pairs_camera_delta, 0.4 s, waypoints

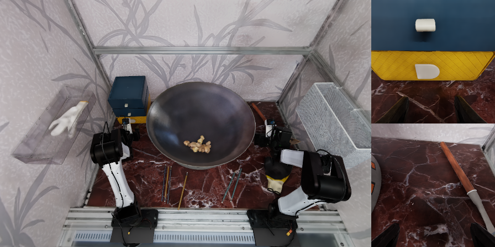R 436 62 951, 3 -32 95, 100 -6 -5, 88. L -326 27 1041, -3 -57 82, 100 -4 1, 57. Camera 881, -1 -60 -80

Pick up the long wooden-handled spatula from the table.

R: position x=+45 y=-12 z=+33 rotation rx=-20.2 ry=+2.6 rz=-12.7 grip=-22 | L: position x=-4 y=+1 z=-2 rotation rx=+1.0 ry=-0.5 rz=+0.8 grip=+1
